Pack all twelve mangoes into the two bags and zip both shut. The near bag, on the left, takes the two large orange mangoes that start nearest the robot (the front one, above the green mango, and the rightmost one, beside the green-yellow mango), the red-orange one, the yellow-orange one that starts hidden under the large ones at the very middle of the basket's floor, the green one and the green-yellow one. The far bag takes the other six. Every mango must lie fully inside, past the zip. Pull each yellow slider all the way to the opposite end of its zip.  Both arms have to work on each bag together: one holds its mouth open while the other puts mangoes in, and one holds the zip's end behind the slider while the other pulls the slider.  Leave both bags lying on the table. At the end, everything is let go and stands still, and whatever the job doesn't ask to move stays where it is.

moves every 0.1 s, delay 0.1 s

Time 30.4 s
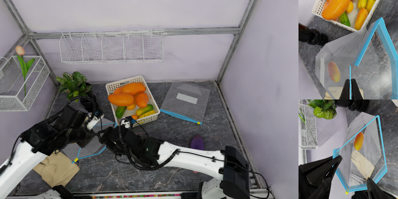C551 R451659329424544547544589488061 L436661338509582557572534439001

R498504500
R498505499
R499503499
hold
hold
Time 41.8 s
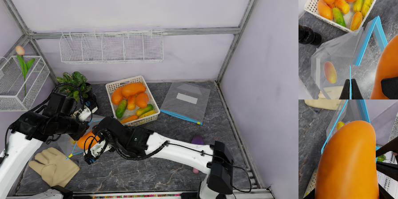C551 R446662334432557547453418532069 L434656340521586546575516436001

R479540512
R480538511
R485531508
R489524505
R495516501501498499514
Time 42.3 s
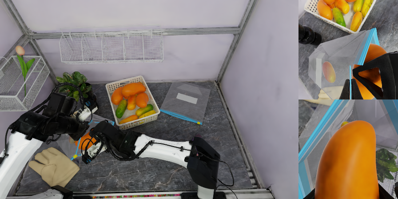C551 R438674339432556547454417532069 L434656340521586547575516436001

R498511500501498499513
R500511499500498498508
R501513499500498497500
R501513498500498497500
R502513499500498497500
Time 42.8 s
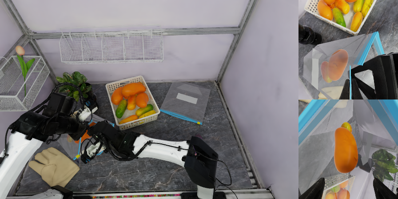C551 R437673339431555548455416531081 L434656340521586547575517436001

R509507493500498497500
R516500489500499497500
R522484485
R526466483
R527448482
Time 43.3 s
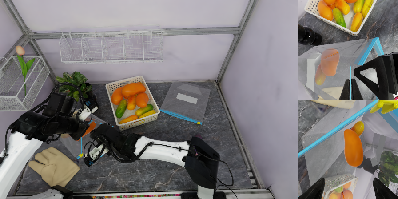C551 R441675337432557546452418531081 L434656340521586547575517436001

R529443483
R530444481
R531444480
R542453487497507499500 L498498501498500498500
R553464495493513499500 L497495502497500496500
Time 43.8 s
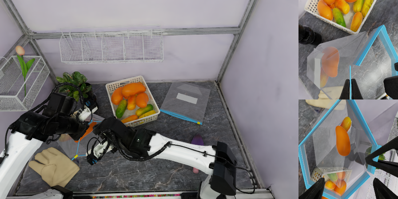C551 R450655332431555546454417530081 L434656340521586546575516436001

R562480512489522499500 L496492504496500495500
R566492525485529500500 L498492503495501494500
R565501538484535501505 L501495500496502496500
R561505540484538503505 L502498498497502497500
R553508540486538505500 L503500497498502499500
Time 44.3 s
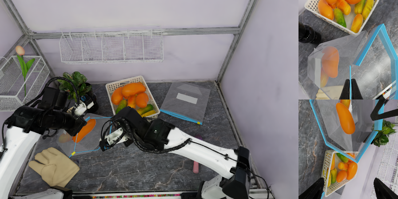C551 R471654343448564557468424556086 L432654342525587543577509437001

R547510541487538506500 L502499498
R540516545489539507500
R534523547490539506500
R527529549491539506500
R522530552493540507500
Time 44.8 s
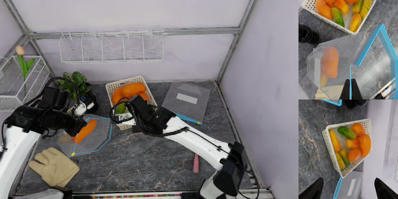C551 R485664362474572565503434575086 L432654341526587542577508437001

R516531555496540508500
R512533556498540508500
R506534556500539508500
R501534556502538508500
R499532550503535507500
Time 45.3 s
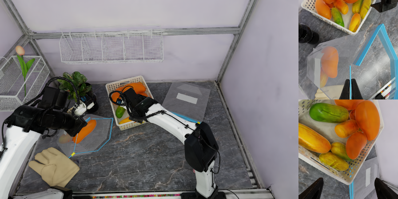C551 R486683386500575566541440569086 L432654341526587542577508436001

R499530543503532505500
R500526535503528503500
R501523530503525502500
R506512516502518500500
R511503504501512498500
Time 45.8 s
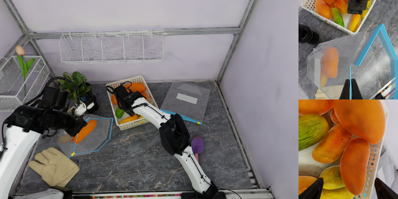C551 R481697403514574565564443551086 L432654341526587542577508436001

R513495496500507497500
R510490497501505497500
R508490498502504498500
R508490499502504498500
R507493499501503498500
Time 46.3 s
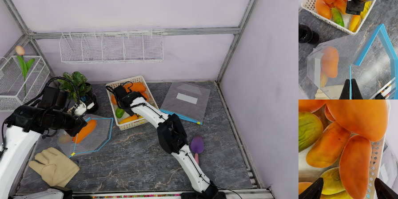C551 R483697402519575564566442548086 L432654341526587542577508436001

R505493499
R502494500
R501497499
R500498499
hold
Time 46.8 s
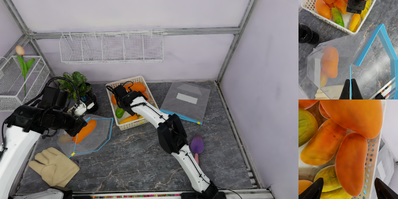C551 R484696402521574564566441546086 L432654341526587542577508436001

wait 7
R503505506500499498500
R507512512500499496500
R510518518500498494500
R512524522500498493500
R509530523499498493500
R506536521499498494500
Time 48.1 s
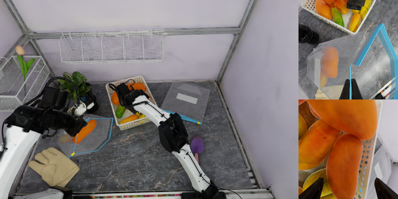C551 R488697407523573565564439546086 L432654341526587542577508436001

R502534519499498495500
R501530517499498497500
R500525516
R501523514
R500522509499499498495
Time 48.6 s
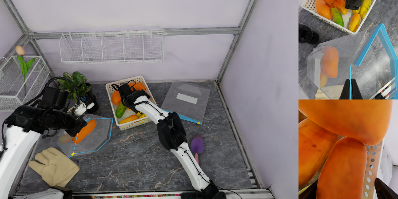C551 R489703412524572565563437546086 L432654341526587542577508436001

R499520506498499498495
R499520504498499498493
R499519503498499498493
R500519503498499498493
R500518503498499498493
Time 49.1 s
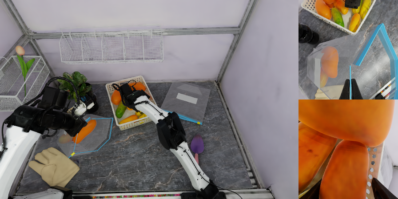C551 R489704413524572566562437546074 L432654341526587542577508436001

R500517502498499498493
R501514501498499498493
R502511499497500498493
R502510499497500498493
R503509498497500498493
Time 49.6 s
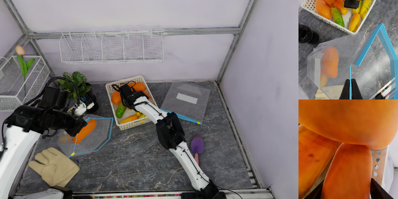C551 R488706415524571566562436546067 L432654341526587542577508436001

R504508496497500498495
R504508496497500499495
R503507496497500499506
R503507496497500499500
R503507496497500499500
R503507496497500499500
R503507496
R503507496
R503507496
R503506496
R503506496
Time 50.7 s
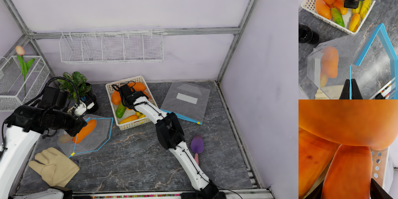C551 R488706415524571567562436546066 L432654341526587542577508436001

R502506496
R502506496
R502506496
R502506497
R502506497
R502506497
R502506497
R502506497
R502499497 L500501500500500500506
R502493497
R500484491
R498476485
R499456482502500501500
R499436481505500503500
R500416480509500505500
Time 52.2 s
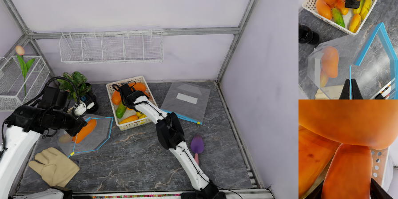C551 R490705412526573563560436549066 L432654341526587542577508436001

R498398484513500508500
R496386489518501511500
R495380491521501512500
R489387488519495513500
R482396482516489512500
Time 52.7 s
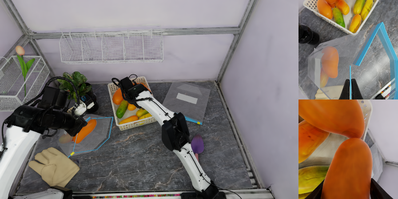C551 R492684407524571566561436547066 L432653341526587542577508436001

R475412472511478511500
R469427464506469510500
R469435458505463510500
R467432458508460512500
R469428455511458514500
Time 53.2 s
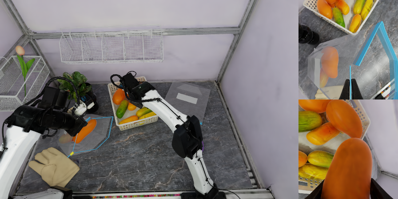C551 R489673393501577564545442568066 L432654341526587542577508436001

R470423453513457515500
R472421450515456515500
R473423448517456515500
R475428444518455515500
R476431442519455515500
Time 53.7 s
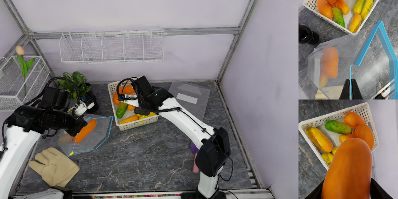C551 R487662373467576556512445583066 L432654341526587542577508436001

R475433441521456515500 L503498497
R474435440522456516500 L506496494
R471439440524456517500 L505496495
R470442439525457518500 L502496496
R465447441526458519500 L498495498
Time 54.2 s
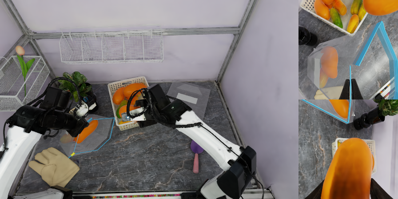C551 R483656352437568538477437574066 L434654340527587541575508435001

R462449442527458520500 L497496498
R456453446528459521500 L498495498
R446452443528457524500 L500494500
R439450444527457527500 L503494502
R438447449527460529500 L505495503502500497500
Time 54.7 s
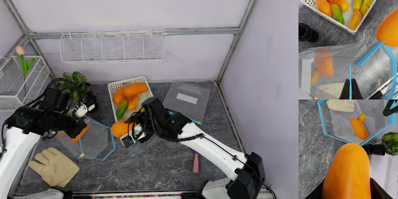C551 R473661336423560519455426550066 L432654339523588541576509436001

R453446463522470527500 L505496503501500497500
R465447473517478523500 L508496503501501495500
R476448481513485520500 L510495502501503494500
R482450486512489518500 L510496501501503495500
R484452488511491517500 L509497499500504496500
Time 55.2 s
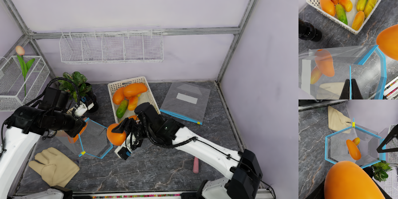C551 R465659329414551507454418534065 L432653341522587544578511439001

R486454490510493516500 L507499497499503497500
R489458494509495514500 L503501497499502499500
R494464498508498511500 L498503497
R498471500506500508506 L493503500500499504500
R501482500504500505500 L489504501500498506500
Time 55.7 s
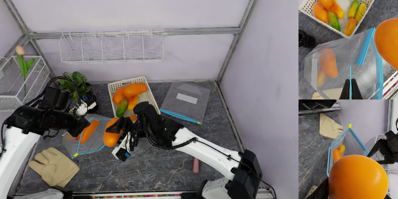C551 R461649326408539504463410525063 L436652340532585541575504434001

R502493501 L488504501500497506500
R501501501 L488504501500497506500
R501505502 L490504501500497506500
R501505502 L491504500500498505500
R501505502 L494503499499498503500
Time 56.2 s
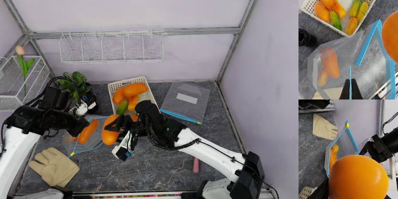C551 R461646326407536505466409522063 L435652340528586543576507436001

R501505501 L496503498
R501504501 L498502498
R501504501 L499502498
R500504500
R500503500
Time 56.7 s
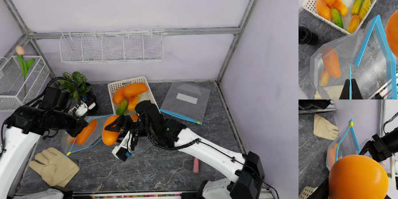C551 R461647326407537504465409523063 L434652340526587542576508436001

R500502501
R500502502
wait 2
R502501499 L502499498
R503501497 L504498497
R505501496 L506496495
R505501496 L505496496
R508501495 L504496497
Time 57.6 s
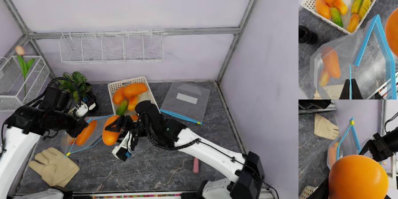C551 R461647326407538505464409523063 L435653339526587541576508436001

R509501493 L503495499
R510502493 L503495499
R508503494 L503495499
R505504496 L503495499
R504505497 L502494500
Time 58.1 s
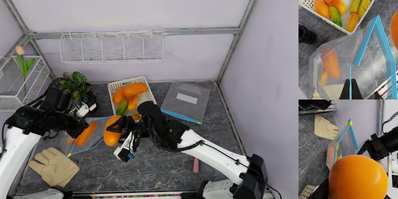C551 R463646325407537505465409523062 L435653338526588541577507436001

R504506497 L502495500
R504505497 L501496501
R503504497 L501498501
R502500499
hold
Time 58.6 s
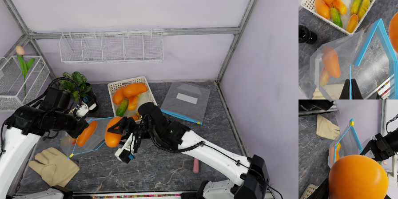C551 R464647324408538505464410523062 L435652338526587542577508436001

hold
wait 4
R493495493502506499500
R485490486504512497500
R477488484505516497500
R475487492506520497500
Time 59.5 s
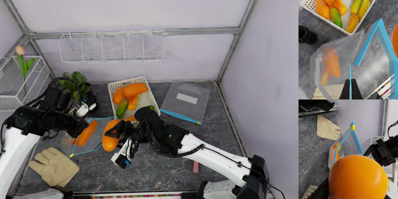C551 R460647317409541509462410522062 L435652338526587542577508436001

R473489507506522498500
R468497514505522498500
R469510521504520497500
R471515523504516499500
R476518527503512501500
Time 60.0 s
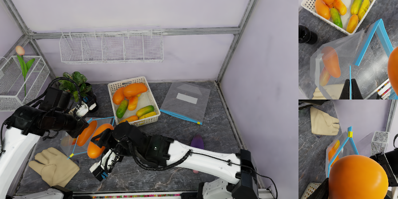C551 R449650316416546528460411523062 L435652339526587542577508437001

R478517529503508504500
R479521529502505505500
R479528530502503505500
R479532530501502504500
R479532528501500503500
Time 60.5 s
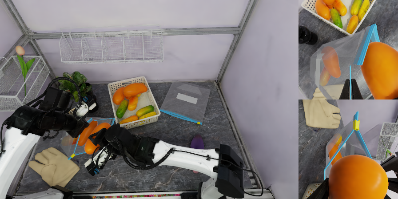C551 R443661326418545535462411524062 L435652339526587542577508436001

R482524521502499503500
R485517516502499503500
R490509510502499503514
R493505507501499502513
R494504505501499502507
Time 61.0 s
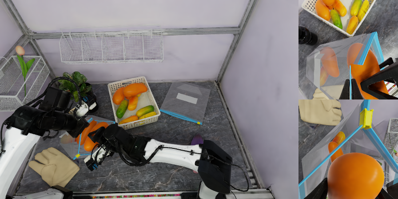C551 R439667330417542535464410524075 L435651339526587542577508436001

R495506504
R495507504
R496508504
R505503499
R516496494
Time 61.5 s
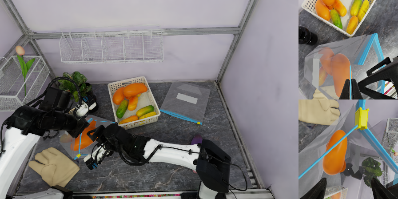C551 R438668331416541535465409523075 L435651339526587542577508436001

R522482486
R524465481
R521449475
R519445472
R519445469
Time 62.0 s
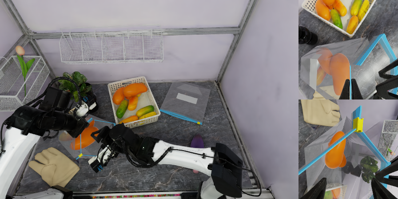C551 R445659324415541533465409522075 L435651339526587542577508436001

R521444471
R534463490498506495500 L496496502
R543482508497509491500 L493492505
R550508532494512485495 L490488508
R553523551493515480495 L490489510
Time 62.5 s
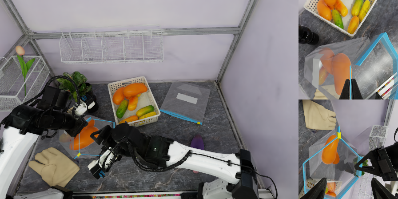C551 R455647321418545536461411524073 L433649340525586544577509437001

R554527557491515479493 L491491510
R553527554489512479493 L491491508498503500500
R551530549487510480493 L495495505498503500500
R551533547485509480494 L499498502499503500500
R548535545483508481500 L502502499498503499500
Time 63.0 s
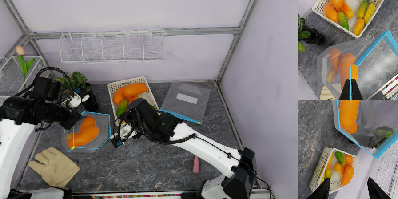C551 R476658350442567546450426545061 L430645343525587544577509437001

R545534545482508483500 L502502499
R538537546481507485500 L501502500
R534540546481508486500 L501502501
R525543546480507488500 L500502501
R519545545480507489500
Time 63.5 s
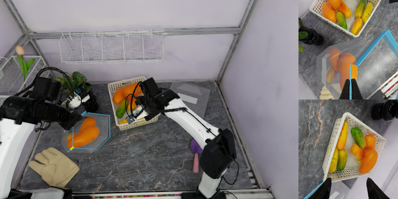C551 R491674376463585538448448567060 L430645343526587542576508436001

R511543540481507491500
R506542534482506493500
R502537526484505494500
R500533521485505496500
R502521506488504497500
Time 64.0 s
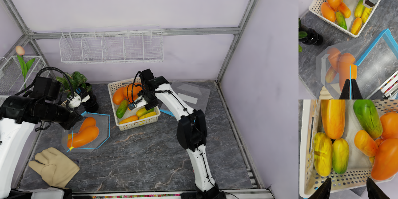C551 R491691397473592527451462578060 L430645343527587542576508436001

R504511493489503497500
R505503484491502498500
R503497486494501499500
R503500488494501499500
R503500488494501499500
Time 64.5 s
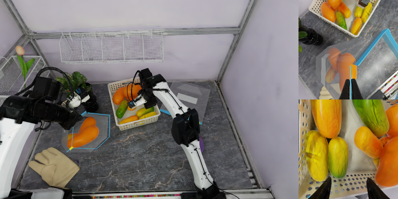C551 R492694398475594523452467581060 L430645343527587542576507436001

R502499489495501499500
R501500493
R500501496
hold
hold
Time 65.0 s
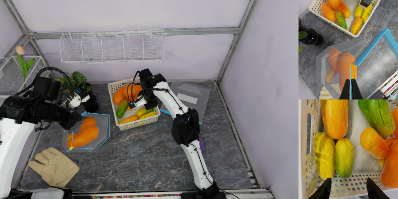C551 R493693395477595519453472583060 L430645343527587542576507436001

hold
hold
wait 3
R500506503503502498500
R501510504505504496500
R503515506506506494500
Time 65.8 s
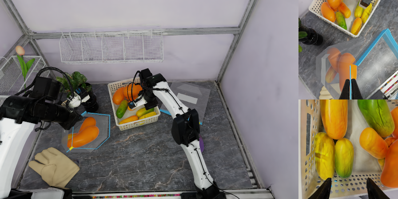C551 R493696396478596519453472584060 L430645343527587542576507436001

R503508508509507493500
R500501512510506495500
R500501513510505497500
R500504514508504498500
R501511512506503498500
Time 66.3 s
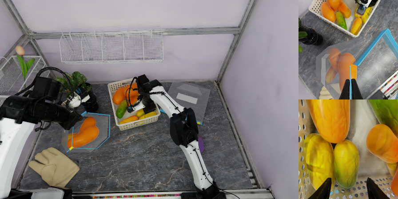C551 R492704397484596523456472585060 L430645343527587542576507436001

R500508511505502499500
R501512508504502498500
R501511507502501498500
R501509506502501497500
R499507510
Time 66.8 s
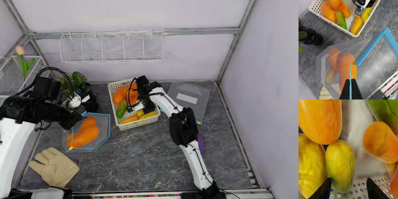C551 R491707399484595526457470585060 L430645343527587542576507436001

R497501515502501498500
R495498517502501498500
R497499514
R503504505499501497500
R507508498499501496500
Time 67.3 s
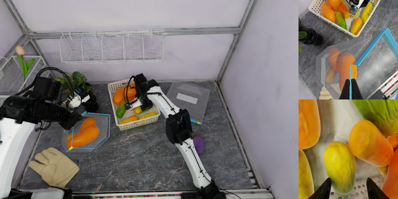C551 R487706406482594529458466584060 L430645343527587542576507436001

R508512494499501496500
R506512496
R504501503504501499500
R503494504505501500500
R503491505506501500500
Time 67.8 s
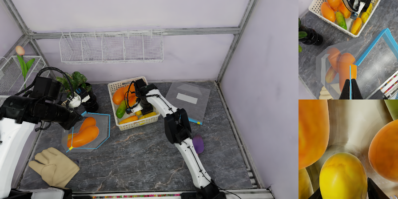C551 R489716403486596524457472586060 L430645343527587542576507436001

R503495504505501500500
R502498505505501500500
R502500506504501499500
R502500505503501499495
R502500505503501499495
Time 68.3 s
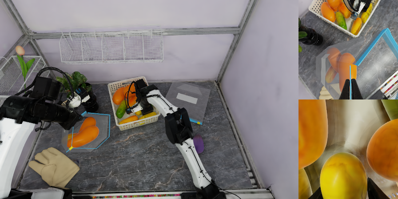C551 R489716404484595526457470585057 L430645343527587542576507436001

R503501503502501499493
R503501503502501498493
R503501502502501498493
R503501502502500498493
R503501502501500498495
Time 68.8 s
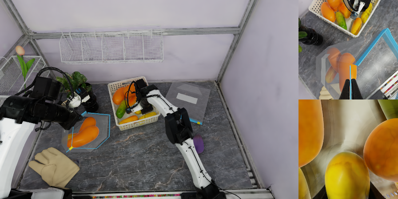C551 R489716404484595527457469585051 L430645343527587542576507436001

R503500501501500499495
R503499501501500499506
R502500501
hold
hold
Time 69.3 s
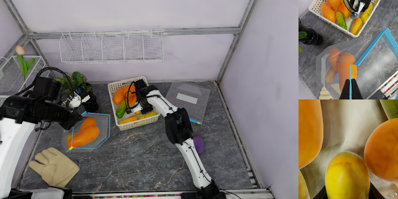C551 R489716405485595527457469585051 L430645343527587542576507436001

hold
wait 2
R500493499
R500487499
R495479498501500500500
R489472497502500501500
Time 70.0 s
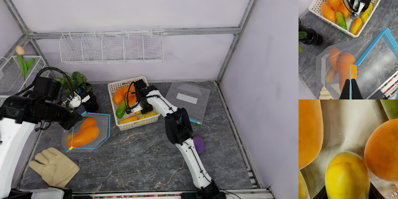C551 R489715404486595528457469585051 L430645343527587542576507436001

R488453498506500504500
R489440497509500507500
R491426497512500509500
R492410499516501511500
R493406492516500512500
